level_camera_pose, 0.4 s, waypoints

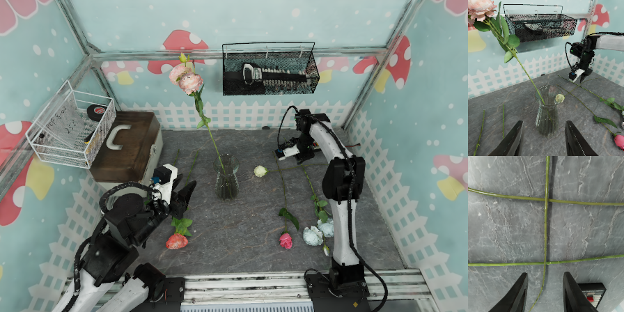R 288 807 615, -1 100 7, -22 -7 97, 36. L -127 544 333, 50 16 85, 86 0 -51, 39. Camera 889, 1 79 62, 100 -1 0
R572702404499600507478493597036 L468636333550516585586500449039

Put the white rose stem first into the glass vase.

R572714405499600509478491597036 L468636333550517585586500449039
